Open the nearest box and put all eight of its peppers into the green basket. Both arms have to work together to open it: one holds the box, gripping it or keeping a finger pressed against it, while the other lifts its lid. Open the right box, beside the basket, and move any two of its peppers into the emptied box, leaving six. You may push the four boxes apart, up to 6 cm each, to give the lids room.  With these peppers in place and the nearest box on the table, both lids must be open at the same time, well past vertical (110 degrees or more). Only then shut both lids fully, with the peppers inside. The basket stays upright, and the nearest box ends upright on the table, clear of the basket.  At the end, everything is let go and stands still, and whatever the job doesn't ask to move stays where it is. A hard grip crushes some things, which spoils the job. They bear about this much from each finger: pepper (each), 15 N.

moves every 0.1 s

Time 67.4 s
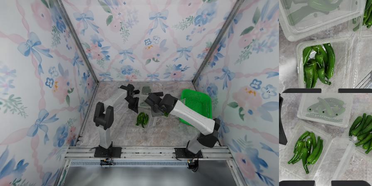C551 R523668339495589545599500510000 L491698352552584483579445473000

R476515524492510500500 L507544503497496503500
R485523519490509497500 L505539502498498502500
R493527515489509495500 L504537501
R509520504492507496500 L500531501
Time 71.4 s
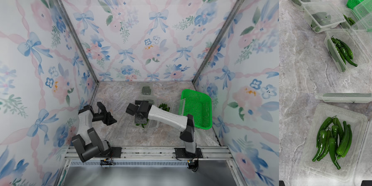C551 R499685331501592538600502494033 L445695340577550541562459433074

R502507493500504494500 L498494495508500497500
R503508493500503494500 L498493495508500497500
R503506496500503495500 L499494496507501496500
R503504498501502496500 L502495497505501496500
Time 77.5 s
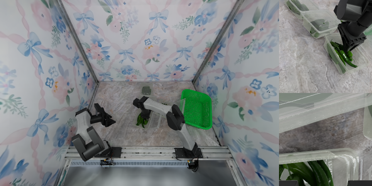C551 R515718350526596510590480463018 L444694340578543545561463429074

R497494503503500502495
R499496501502500501495
R500491500501500499495
R500485500500500499495
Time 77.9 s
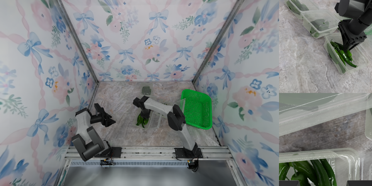C551 R515716350524596512591482462016 L444694340578543545561463429074

R500478499500500499495
R500472499500500499495
R503469495500500499508
R506465492500500499500
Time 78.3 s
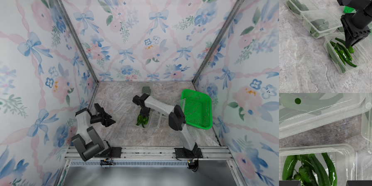C551 R513709351522597513591485462015 L444694340578543545561463429074

R508466490500500499500
R508466491500500500500
R507477493
R505487494
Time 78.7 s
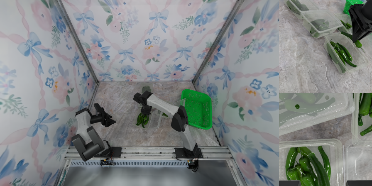C551 R515700350520597515591487462015 L444694340578543545561463429074

R504495495
R502498496
R502498497
R501498497
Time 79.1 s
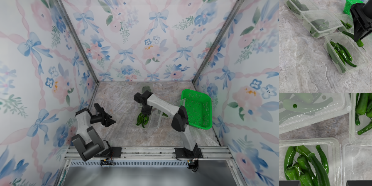C551 R515700350521597514591486462015 L444694340578543545561463429074

R501499498
hold
R500503499
R500503499
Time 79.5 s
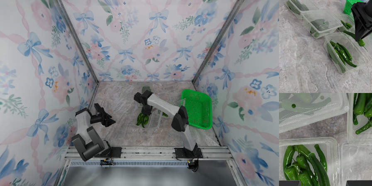C551 R516698349521597514591486462015 L444694340578543545561463429074

R499503500
R499503500
R499503500
R499504500
R499504500
R507489498505501503500
R515474497510502506500
R525455496517503511500
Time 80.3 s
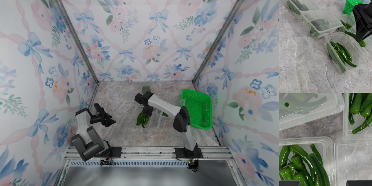C551 R519698347522596515591486461015 L444694340578543545561463429074

R528434498523504516500
R525432502525504518500
R522441505523504517500
R523458505519504513500
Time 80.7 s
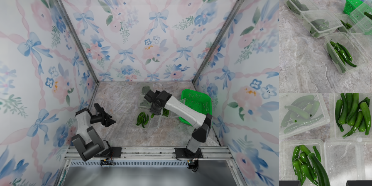C551 R527676345505593537591511459015 L444694340578543545561463429074

R525468504517504511500
R532472503516504510500
R537471502517504511500
R538471502517503511500
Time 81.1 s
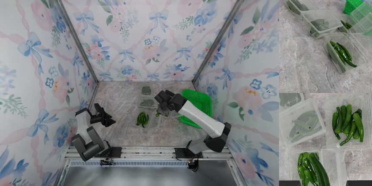C551 R537668344498587549587525458015 L444694340578543545561463429074

R541478501512503507500
R541484501507503503500
R541491500503502499500
R543499495499501497500
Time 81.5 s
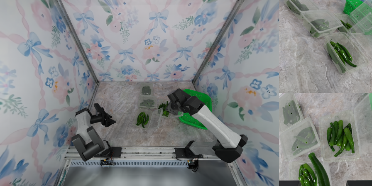C551 R550662345498582557583533455015 L444694340578543545561463429074

R545504489495500496500
R547507486493499495500
R546510484492499495500
R545513483492498495500
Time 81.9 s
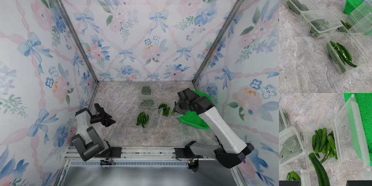C551 R563662344503584554582528450015 L444694340578543545561463429074

R543515483492497495500
R543516485492497495500
R542517487493497495500
R540518488493497495500
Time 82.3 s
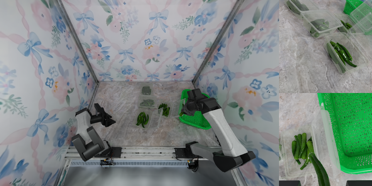C551 R580667342512588546581519444015 L444694340578543545561463429074

R538520491493497496500
R537520494493496496500
R536520497494496496500
R533524505493493498500
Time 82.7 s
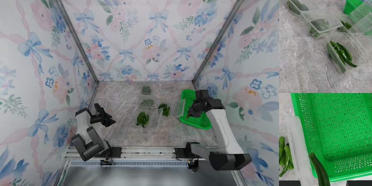C551 R593673340517591538580510441015 L444694340578543545561463429074

R530528511492490500500
R527531515491489501500
R522532519492488502500
R518533523492487502500
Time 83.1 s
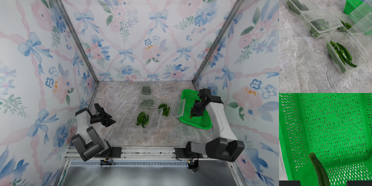C551 R602683344514595526583503445015 L444694340578543545561463429074

R516533524493488502500
R514534526492488502500
R513533527493489502500
R512531528494490502500
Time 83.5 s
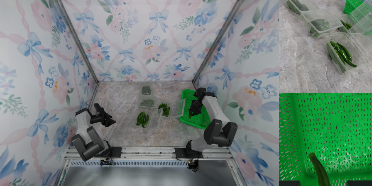C551 R606696350509599512588497454015 L444694340578543545561463429074

R512532528497492501500
R512533526499494501500
R510528521501495500500
R508529517503497500500
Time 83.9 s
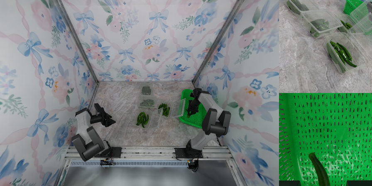C551 R608707356508599507591496459015 L444694340578543545561463429074

R507530513504498500500
R505533507504499500500
R503536503
R503525502502499501514
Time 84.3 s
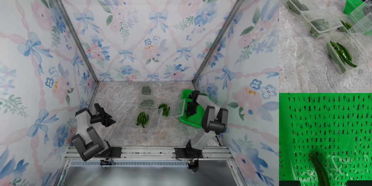C551 R609717357508599507591496460017 L444694340578543545561463429074

R503513504503499501509
R503505505504500500500
R502503503503500501495
R502503500
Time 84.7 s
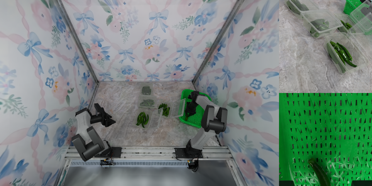C551 R609718359508599509592496460022 L444694340578543545561463429074

R501503499
R501502498
hold
R499499500501499500506
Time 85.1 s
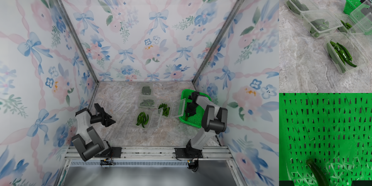C551 R610719358507599509592497460023 L444694340578543545561463429074

R500499500501500500506
hold
R500498500
R500497501
R500497501
R500479501
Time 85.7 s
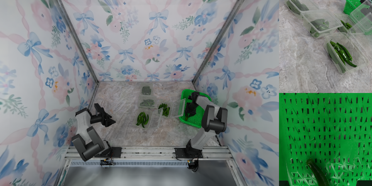C551 R609720358507599509592497460028 L444694340578543545561463429074

R499460500
R496440499503500499505
R493429498505500499505
R489435492508499500505
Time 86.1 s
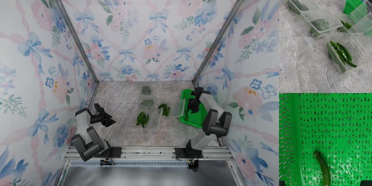C551 R610702360509598518592499460032 L444694340578543545561463429074

R486446487510499501500
R478449483513498501500
R474446484516498501500
R466445484518498501500
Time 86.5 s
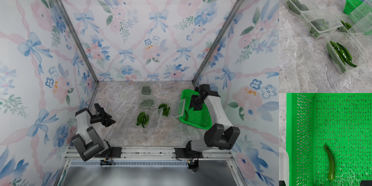C551 R605683357510592537593505463032 L444694340578543545561463429074

R462447483518498502500
R453455482513495504500
R449461481507493505500
R450471483501492505500
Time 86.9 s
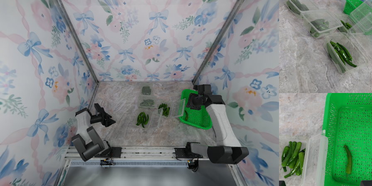C551 R589666353503584554596513474032 L444694340578543545561463429074

R455479484498493504500
R461485483495494503500
R462489481495495503500
R462490482495495502500
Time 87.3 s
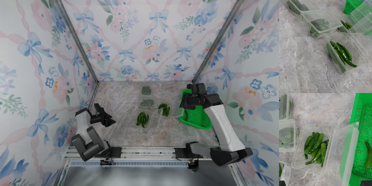C551 R574660349492584554597518486032 L444694340578543545561463429074

R462493484495495502500
R462496485496496501500
R462499487496496501500
R462501488496496500500
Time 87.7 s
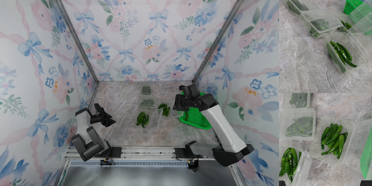C551 R559658343484584551598521497032 L444694340578543545561463429074

R461503489496496500500
R461504490497496500500
R461507491497500498500
R461509493497504496500
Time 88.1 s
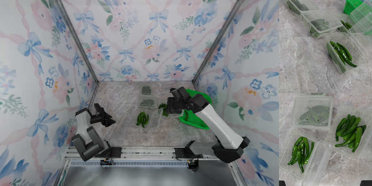C551 R546660338479586546598521505032 L444694340578543545561463429074

R460512495498507494500
R462514495498508493500
R465517495498509492500
R466518495498509492500
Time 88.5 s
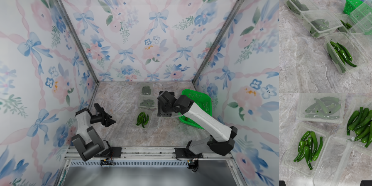C551 R532665335484588544599516504032 L444694340578543545561463429074

R467520495498509492500
R467522494498509492500
R468524494498508492500
R467524494498508492500
